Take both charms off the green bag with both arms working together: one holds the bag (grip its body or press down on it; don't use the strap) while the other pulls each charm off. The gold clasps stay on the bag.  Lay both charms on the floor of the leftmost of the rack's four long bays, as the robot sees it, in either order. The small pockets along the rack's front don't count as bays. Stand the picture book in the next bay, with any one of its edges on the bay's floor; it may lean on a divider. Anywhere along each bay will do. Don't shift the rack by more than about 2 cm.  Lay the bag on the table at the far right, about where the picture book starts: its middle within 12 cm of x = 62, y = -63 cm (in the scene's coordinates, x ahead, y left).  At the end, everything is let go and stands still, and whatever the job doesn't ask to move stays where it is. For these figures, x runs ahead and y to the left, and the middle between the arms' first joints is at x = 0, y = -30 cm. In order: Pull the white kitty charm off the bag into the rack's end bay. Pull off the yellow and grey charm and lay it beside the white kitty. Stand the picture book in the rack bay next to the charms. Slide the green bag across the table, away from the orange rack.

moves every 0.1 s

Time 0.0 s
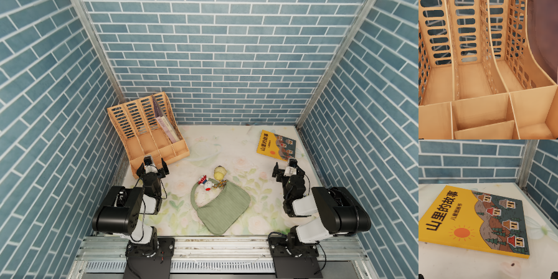C550 R596693370525518595597489477093 L425692371471514595596497529094

R493501496496499503495 L512498493496501499500
R487502493491497506495 L524497486491502498500
R476502487485495511487 L543493475485504497500
R468505483478494515490 L553496466477503496500
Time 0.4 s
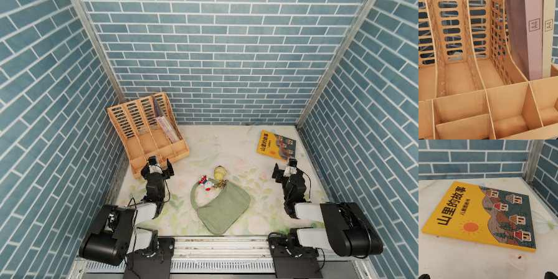C550 R592691367520524595598493481081 L437686367479517596597495522094

R462514480471492518484 L558506461469501497500
R461524475464492519489 L557515457463498498500
R461532469460492520484 L555527453460492499500
R460532465459491520490 L554529451461487499500
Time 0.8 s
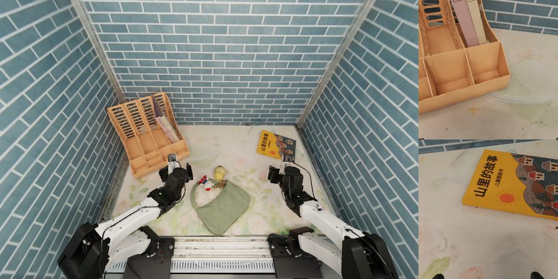C550 R580691363504550586599507491061 L464683358491544589599492514094

R459526463461492520484 L553529454465479497493
R458519463464492521489 L548529458469473496493
R456515464465492521484 L540528465475466494491
R457514464465492521490 L537527470479463493495
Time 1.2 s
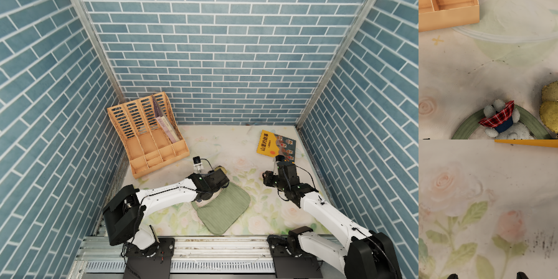C550 R568696355486575564597523495041 L490692348482570569594492533084

R456510464466491521484 L535524474481465492493
R455506465467491521489 L532521476483468493500
R453503465468491522484 L520515478486474495500
R453502466468490522490 L511510481489480498500
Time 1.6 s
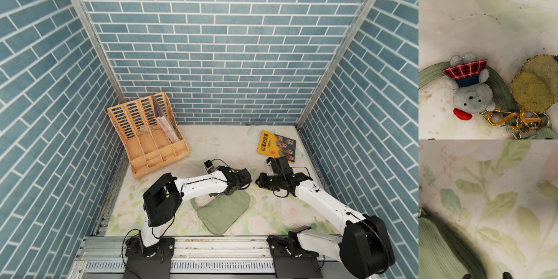C550 R556699346466587536592539493021 L506698345475582552580488558078

R453500466468490522485 L498506484492487502500
R453498466469490522490 L492502488494492504500
R457509471474492519493 L490500491496496505500
R462520476479494516500 L491499493497498505500
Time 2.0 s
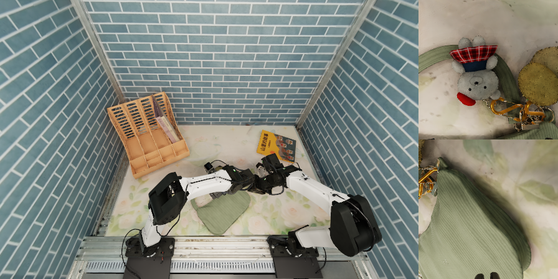C550 R544702338449586507585552487006 L507699342472584546575489565078

R471529484487497511500 L492499495498499505500
R479534490493498508500 L493499495498499505500
R492531491495500502500 L493499496498499505500
R501527491496500497500 L493498496498499505500
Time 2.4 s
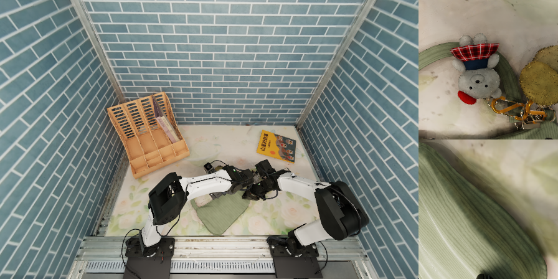C550 R539712335443582497582555483004 L506699342472585545575489566078

R511526485493501491500 L493498496498500505500
R521532476490501486500 L493499496499500505500
R528537469487501481500 L493499496499500505500
R535543463484502477500 L493499496499500505500
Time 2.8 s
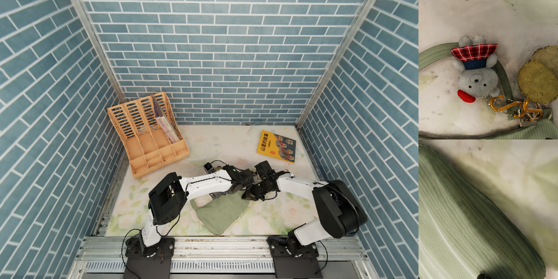C550 R539714335443582498581556483004 L506699342472585545575489566078

R540546459482502475500 L493499496499500505500
R544549455481502472500 L493499496499500505500
R543546457482502473500 L493499496499500505500
R542545458482502473500 L494499497499500505500
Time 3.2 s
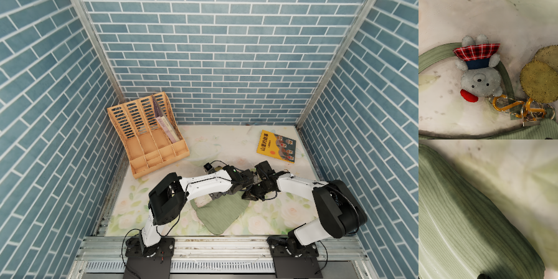C550 R539714335443582498581556483003 L506699341471585545575491566078

R542545458482502473500 L495499498499500504500
R542545458482502473500 L497499500
R542545458482502473500 L498499501
R542545458482501473500
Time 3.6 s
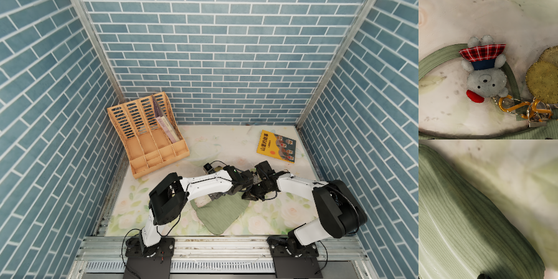C550 R539714335443582498581556483003 L505699341469584544575493566078

R542545458482501473500
R542545458482502473500
R542545458482502473500
R542545458482501473500
R542545458482501473500
R542545458482501473500
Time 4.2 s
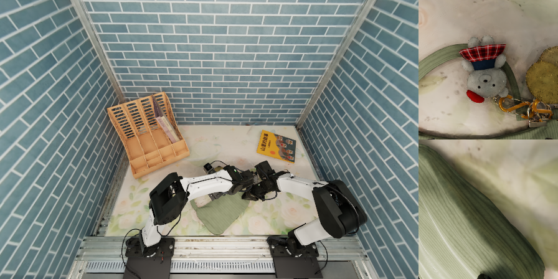C550 R539714335443582498581556483003 L505699341469584544575494566078

R542545458482502473500
R542545458482502473500
R542545458482501473500 L496511507
R542545458482501473500 L492524512
R542545458482501473500 L488539518
R542545458482502473500 L483549523
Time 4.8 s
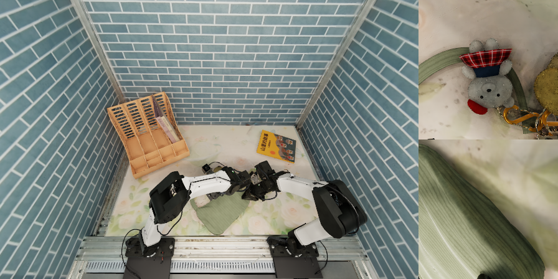C550 R539714335443582498581556483003 L502706343467584543574495567078

R542545458482502473500 L486548525
R542545458482501473500 L491544525501502497500
R542545458482501473500 L497534522502503496500
R542545458482501473500 L499528519502503497500
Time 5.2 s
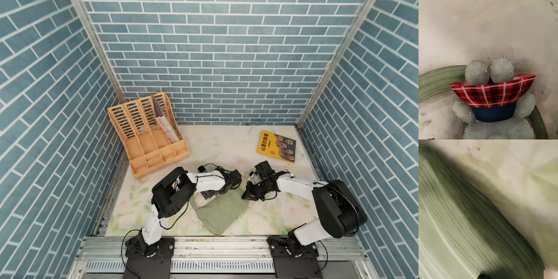C550 R539714335443582498581556483003 L497718349466584542574496567078

R542545458482501473500 L501518513502503497500
R542545458482502473500 L501511508502502498500
R542545458482502473500 L500505504
R542545458482501473500 L499504503
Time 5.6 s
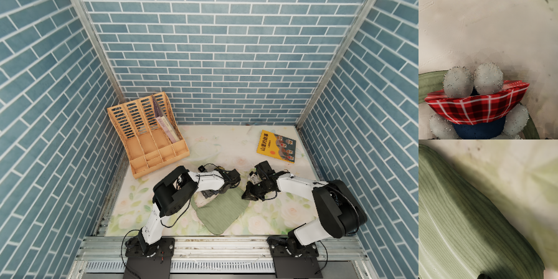C550 R539714335443582498581556483003 L497721351469584544574493567078

R542545458482501473500 L497504502
R542545458482501473500 L497504501
R542545458482501473500 L497504501
R542545458482502473500 L496504501
R542545458482502473500 L496504501
R542545458482501473500 L496504501
R542545458482501473500 L496504501
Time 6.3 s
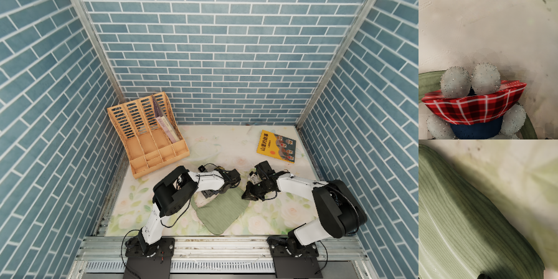C550 R539714335443582498581556483003 L498721352469584544574493567078

R542545458482501473500 L496504501
R542545458482501473500 L497503500
R542545458482502473500 L498502501
R542545458482502473500
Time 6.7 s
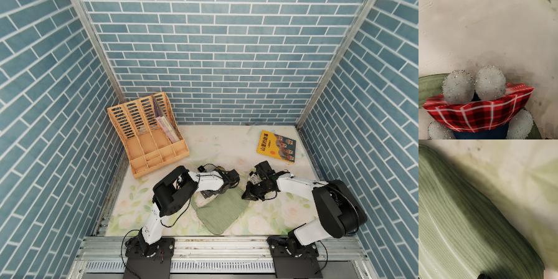C550 R539714335443582498581556483003 L497722352469584544575493566078

R542545458482501473500
R542545458482501473500
R542545458482501473500
R542545458482501473500 L500500499500500500460
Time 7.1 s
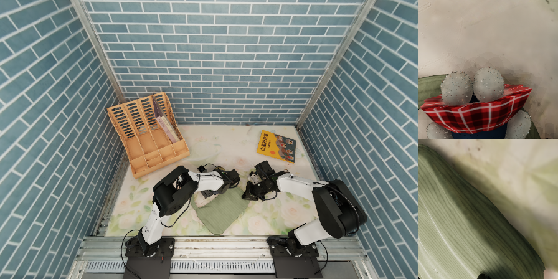C550 R539714335443582498581556483003 L497722352469584544575493566069

R542545458482502473500 L500500499499500500460
R542545458482502473500 L500500499499500500460
R542545457482501473500 L501499500500500499460
R543545457482501473500 L501499500500500499460
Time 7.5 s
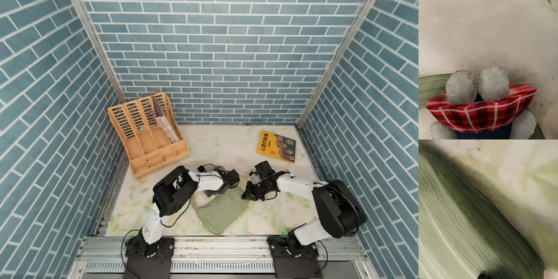C550 R539714335443582498581556483003 L496722352468584544575494566049

R543545457482501473500 L501500500500500499460
R543545457482501473500
R543545457482501473500
R543545457482502473500 L494494503502499503490
R543545457482502473500 L486488507504499506490
R543545457482501473500 L479483511506498509490
R543545457482501473500 L472478514509497513490
R543545457482501473500 L467469515509497514490
R543545457482502473500 L463461515510497515490
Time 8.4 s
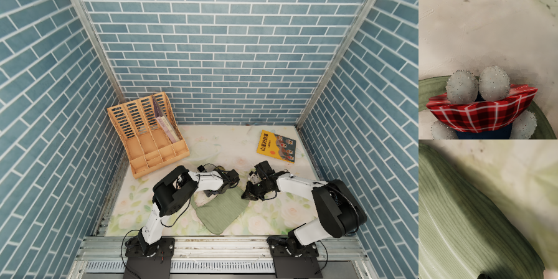C550 R538714335442582498581557483003 L496722352467583545575494566049

R544545457482502472500 L467444508507497510490
R544545456482502472500 L471428501504498505490
R544545456482501472500 L490424490499501496490
R544545456482501472500 L501428485496503492490
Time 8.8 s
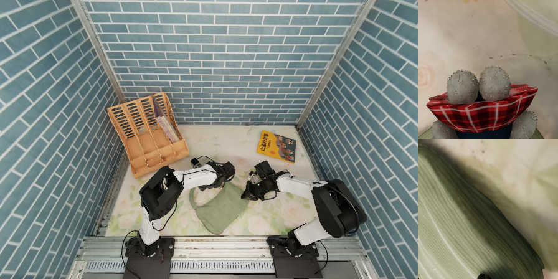C550 R538714335442581498580557483003 L487704355462579548573494568049

R545545456482501472500 L503446483494504493490
R545545456482502472500 L502462481492503495490
R544545456482501472500 L501478484493503497490
R544545456482501472500 L502486488495502497490
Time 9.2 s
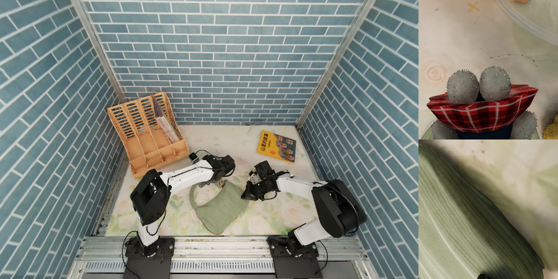C550 R538714335442581498580557483003 L487694352466582545574494567049

R545545456482502472500 L503488491497502497490
R545545456482502472500 L504488493499501496490
R544545456482501472500 L505488495499501496490
R544545456482501472500 L505487495500501496490
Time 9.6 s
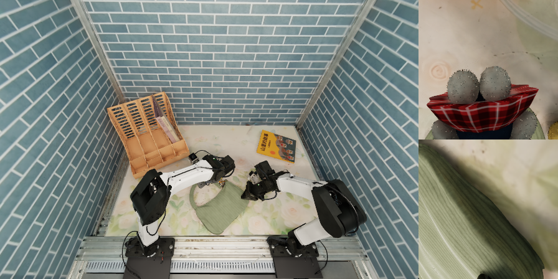C550 R538714335442581498580557483003 L487695351465583544574496567048

R545545456482502472500 L505487495500501496490
R545545456482502472500 L505487496500501496490
R544545456482501472500 L506487496500501495490
R544545456482501472500 L506487496500501495490
R544545456482501472500 L506487496500501495490
R545545456482501472500 L506487496501501495490
R544545456482501472500 L506487496501501496490
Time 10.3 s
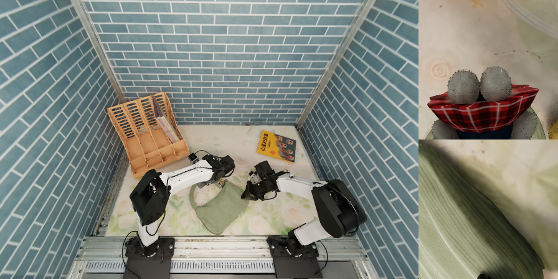C550 R538714335442581498580557483003 L487694351466583543574496567048

R545545456482502472500 L505488497501501496490
R545545456482502472500 L505491497500501497490
R544545456482501472500 L505492497500501497490
R545545456482501472500 L505492497500501497490
R545545456482501472500 L505492497
R544545456482501472500 L505492498
R544545456482501472500 L505492498
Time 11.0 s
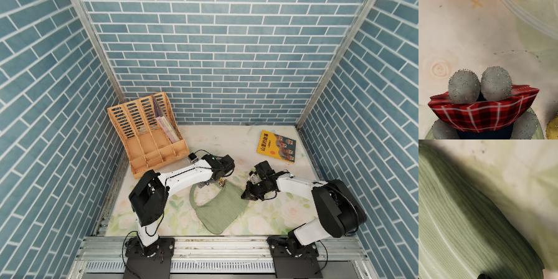C550 R538714335442581498580557483003 L487693350467584543574495567048

R545545456482502472500 L505492498
R545545456482502472500 L504493498
R544545456482501472500 L504494498
R544545456482501472500 L503494498
R545545456482501472500 L504494498
R545545456482501472500 L501492511500506499490
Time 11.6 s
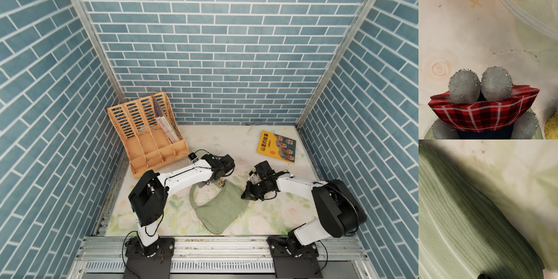C550 R538714335442581498580557483003 L487693350467584543575495566048

R545545456482501472500 L499489524499512500490
R545545456482502472500 L496485546499521500490
R544545456482501472500 L493481565499527500490
R545545456482501472500 L479479568498530500490
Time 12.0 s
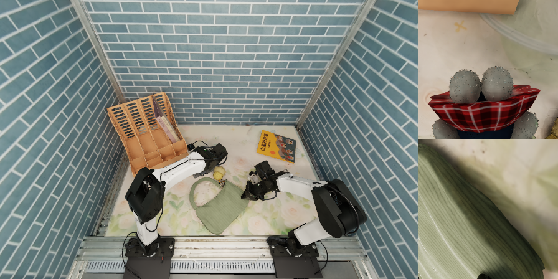C550 R538714335442581498580557483003 L482690363472585544584500554048

R545545456482501472500 L468478564497532499490
R545545456482501472500 L451483539496525499490
R545545456482501472500 L441484518496518497490
R545545456482501472500 L437487497497510496490
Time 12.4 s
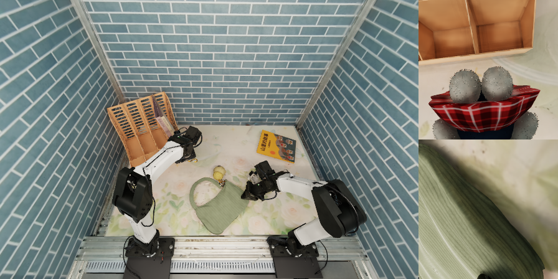C550 R538714335442581498580557483003 L464687374479588542591502541048

R545545456482501472500 L434493486496505496490
R544545456482501472500 L433497482496501496490
R545545456482501472500 L432499481496499496490
R545545456482501472500 L431499481495498495490
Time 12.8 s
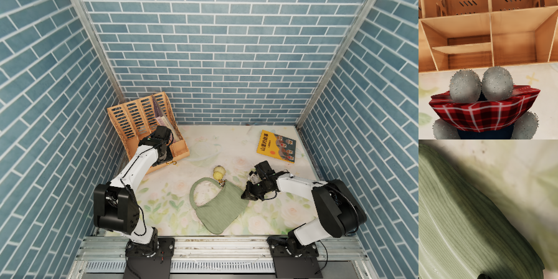C550 R538714335442581498580557483003 L436684367480591536589502546048

R545545456482501472500 L431500482495498495490
R545545456482501472500 L436501496494499495490
R545545456482502472500 L441503508493500495490
R545545456482501472500 L454503530494503494490
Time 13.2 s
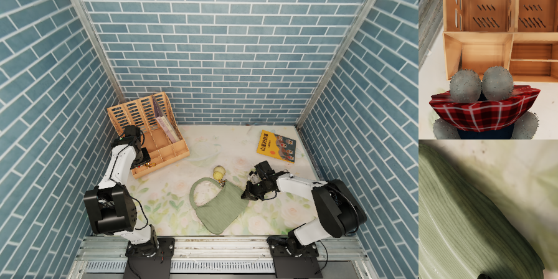C550 R538714335442581498580557483003 L414684362480594528585502553048

R545545456482501472500 L462504546494504494490
R545545456482501472500 L472506552494505493490
R545545456481501472500 L476506553493505493490
R545545456482501472500 L477509550493503493490
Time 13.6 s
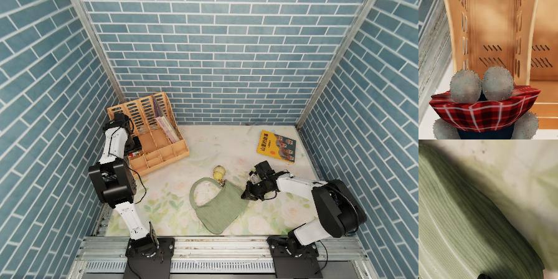C550 R538714335442581498580557483003 L400684381485597521586502551048

R545545456482501472500 L478512547492502493490
R545545456481502472500 L483525535492501493490
R545545456482501472500 L488536524491501493490
R545545456482501472500 L496546509491501493490
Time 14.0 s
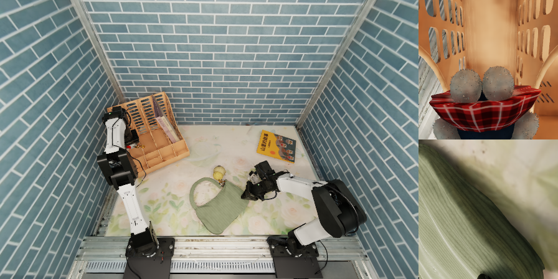C550 R538714335442581498580557483003 L393689393488598516586502551048

R545545456482502472500 L498548506493501494490
R545545456482501472500 L500544504495501495490
R545545456482501472500 L499542506496500495490
R545545456481501472500 L499540507496500495490
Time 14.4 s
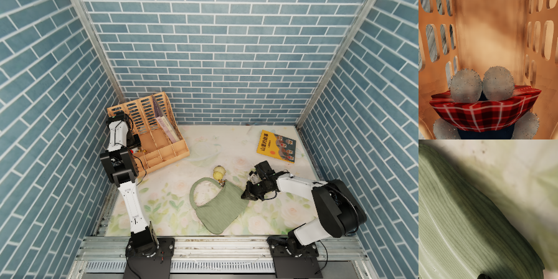C550 R538714335442581498580557483003 L393700393492599508587503549048

R545545456481501472500 L499538506496499495490
R545545456482501472500 L499527506498499496490
R545545456482501472500 L499515507501499497490
R545545456482501472500 L498506508503499498490
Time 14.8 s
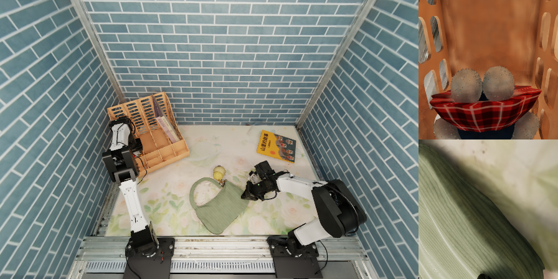C550 R538714335442581498580557483003 L393708392495600502587503549047

R545545456481502472500 L498504509503499498490
R545545456482501472500 L498505508503499498514
R545545456482501472500 L498505508503499498508
R545545456482501472500 L499508505502499498506
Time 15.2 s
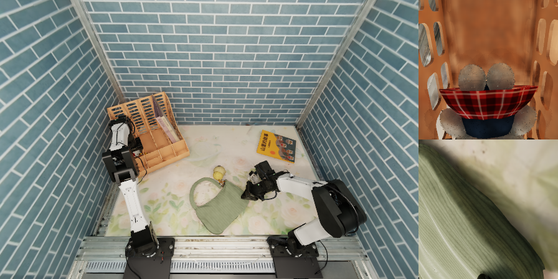C550 R538714335442581498580557483003 L393707393495600503587503549054

R545545456481502472500 L499508505
R545545456481502472500 L499508505
R545545456481501472500 L499508505
R545545456482501472500 L499501505503500499500
R545545456482501472500 L499494505505500500500
R545545456481501472500 L499488506507500501500
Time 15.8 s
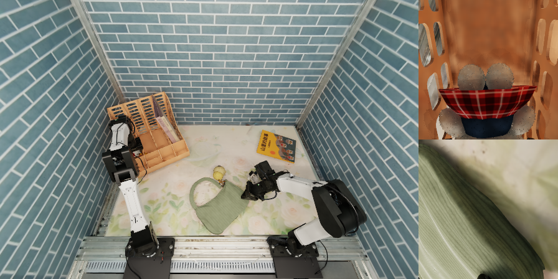C550 R538714335442581498580557483003 L393707393495600504587502549054

R545545456481501472500 L499482506508500502500
R545545456482501472500 L499478506509500502507
R545545456482501472500 L499475507510500502507
R545545456482502472500 L499478507509500502507
